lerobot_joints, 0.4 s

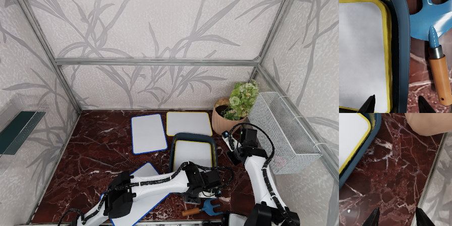R joints -14 70 53 -41 1 -44, 300 -384 151, 51 -15 -85, 38 -84 38, 44. L joints -76 132 119 -69 -7 22, 139 -160 76, 15 -10 -98, -98 13 -16, 47. Camera -121 -34 888, 69 -3 -73, -2 -100 2
{"right_j1.pos": -14.1, "right_j2.pos": 70.1, "right_j3.pos": 53.2, "right_j4.pos": -41.2, "right_j5.pos": 1.1, "right_j6.pos": -44.1, "right_grip.pos": 48, "left_j1.pos": -75.6, "left_j2.pos": 132.5, "left_j3.pos": 119.3, "left_j4.pos": -68.8, "left_j5.pos": -7.3, "left_j6.pos": 22.3, "left_grip.pos": 51}

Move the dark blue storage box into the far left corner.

{"right_j1.pos": -14.1, "right_j2.pos": 70.1, "right_j3.pos": 53.2, "right_j4.pos": -41.2, "right_j5.pos": 1.1, "right_j6.pos": -44.1, "right_grip.pos": 48, "left_j1.pos": -75.7, "left_j2.pos": 132.6, "left_j3.pos": 112.6, "left_j4.pos": -60.6, "left_j5.pos": -7.6, "left_j6.pos": 22.7, "left_grip.pos": 31}
